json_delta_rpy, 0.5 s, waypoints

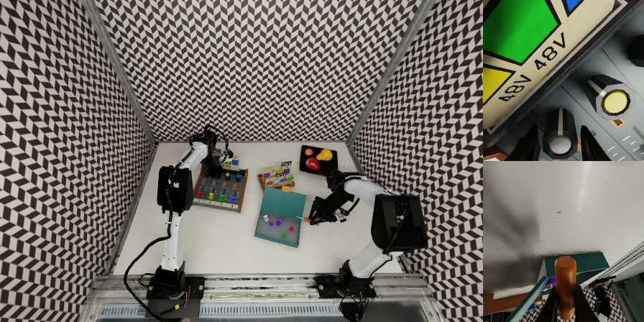R 227 -222 69, -21 49 -85, -97 -4 22, 15. L 469 190 64, 12 -17 -98, -81 -58 0, 41. Camera -123 71 879, 64 0 -77, -1 -100 0

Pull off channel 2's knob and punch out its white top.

{"right": {"position": {"x": 0.2, "y": -0.1, "z": 0.2}, "rotation": {"roll": 0.0, "pitch": 0.0, "yaw": -0.1}, "grip": 0.00}, "left": {"position": {"x": 1.8, "y": -1.5, "z": 4.7}, "rotation": {"roll": -0.4, "pitch": -0.4, "yaw": -0.2}, "grip": 0.00}}
